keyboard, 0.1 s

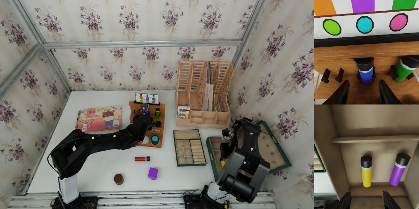R 349 784 314, -1 99 -10, 100 1 1, 45. L -68 734 544, 12 35 93, 99 7 -15, 45. Camera 873, 0 76 65, 100 0 0

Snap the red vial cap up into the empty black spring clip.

L> a1 r1 s16 k4 e5 j4 x1
